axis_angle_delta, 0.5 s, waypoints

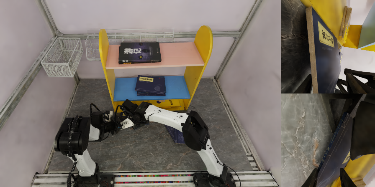R 311 104 69, 33 16 -93, 83 42 36, 39. L 321 168 46, 48 -79 -38, 21 -31 93, 56. Camera -134 71 872, 64 -1 -77, -2 -100 0

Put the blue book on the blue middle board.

right position: 2.4 -0.4 1.7; rotation: 0.13 -0.93 -0.35 5.9
left position: 0.5 0.3 0.1; rotation: -0.01 -0.23 0.97 1.7; gripper: 5.6
